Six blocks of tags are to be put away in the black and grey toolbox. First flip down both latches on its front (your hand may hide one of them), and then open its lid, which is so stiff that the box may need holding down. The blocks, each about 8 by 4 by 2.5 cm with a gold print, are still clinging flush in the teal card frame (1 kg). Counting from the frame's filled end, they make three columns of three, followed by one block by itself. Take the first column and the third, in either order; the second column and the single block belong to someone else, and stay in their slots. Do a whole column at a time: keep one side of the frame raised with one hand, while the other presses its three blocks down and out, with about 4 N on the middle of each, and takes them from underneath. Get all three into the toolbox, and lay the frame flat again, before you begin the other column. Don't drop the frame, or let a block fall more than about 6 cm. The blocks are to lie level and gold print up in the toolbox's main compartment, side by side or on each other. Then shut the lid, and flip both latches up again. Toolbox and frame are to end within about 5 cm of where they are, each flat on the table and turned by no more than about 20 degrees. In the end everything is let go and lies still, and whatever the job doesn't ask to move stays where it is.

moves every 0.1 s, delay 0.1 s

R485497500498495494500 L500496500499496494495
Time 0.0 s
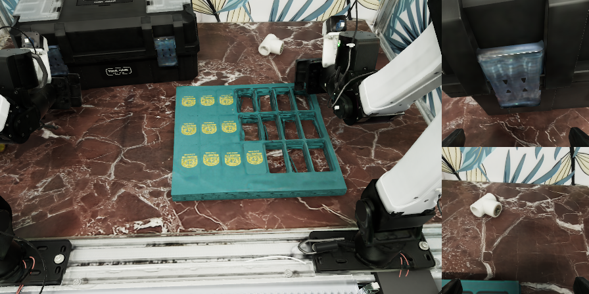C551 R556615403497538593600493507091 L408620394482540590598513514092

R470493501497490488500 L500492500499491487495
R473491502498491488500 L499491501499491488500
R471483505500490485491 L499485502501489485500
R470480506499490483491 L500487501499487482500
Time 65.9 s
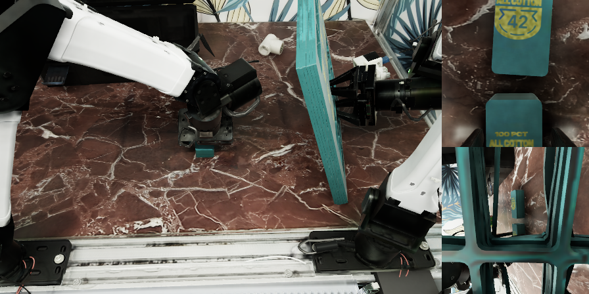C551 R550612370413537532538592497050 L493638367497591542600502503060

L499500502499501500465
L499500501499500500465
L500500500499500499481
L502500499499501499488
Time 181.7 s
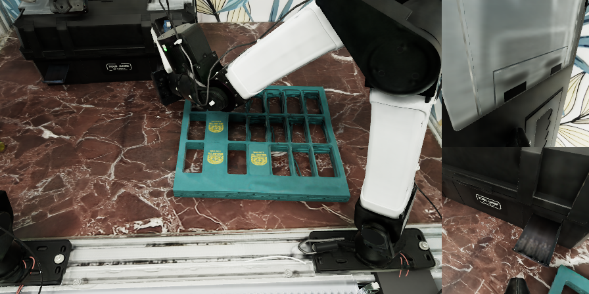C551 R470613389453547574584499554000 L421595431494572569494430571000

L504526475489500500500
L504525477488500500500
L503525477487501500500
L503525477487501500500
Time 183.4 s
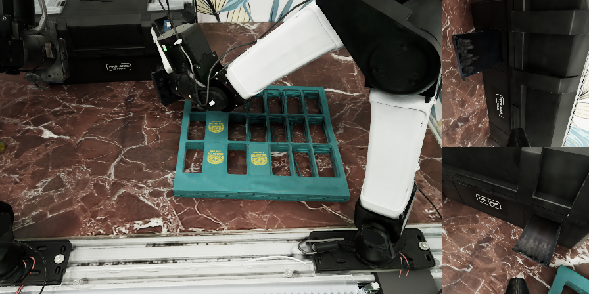C551 R470613389453547574584499554000 L418603393494558581496419558000

L479499492512500501500
L488494498511501501500
L491491500510502501500
L493489502510503501500
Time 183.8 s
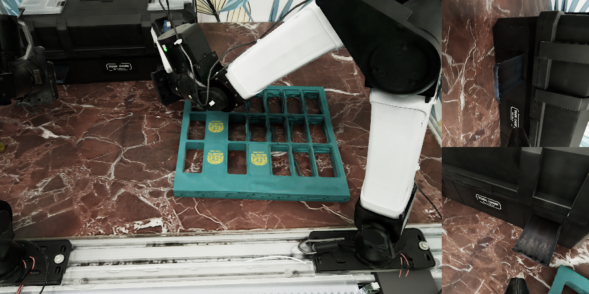C551 R470613389453547574584499554000 L412610387491556583495417555000

L491491500509502500500
L492492500508502501500
L494490502508502501500
L495488503508502501500
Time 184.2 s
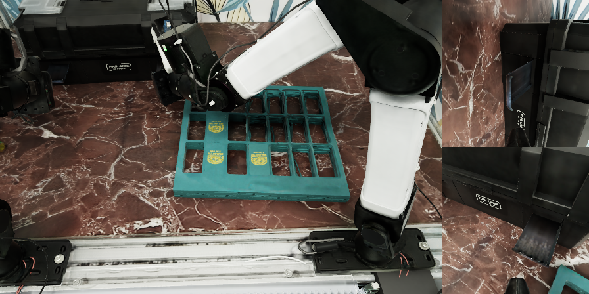C551 R470613389453547574584499554000 L409613385492554584495416554000

L495487503508502501500
L495488503507501501500
L495489503507501501500
L496488503507501501500
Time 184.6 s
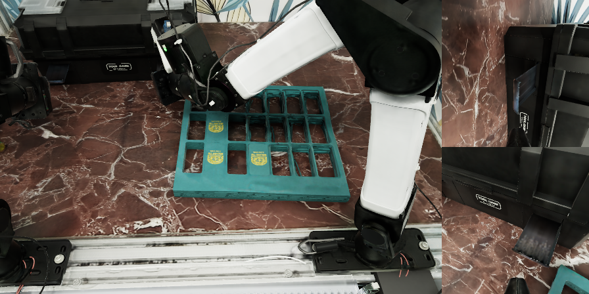C551 R470613389453547574584499554000 L408615384493553584495416553000

L497487504506501501500
L498485505506501501500
L499484506506501501500
L498484506506501501500
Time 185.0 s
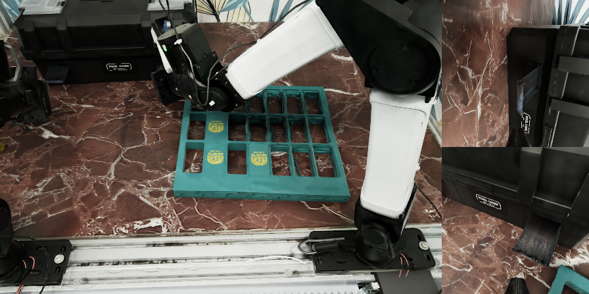C551 R470613389453547574584499554000 L408616383493553584495415553000

L498484506506501502500
L498484506506501502500
L499485505505501501500
L499488504504500501500
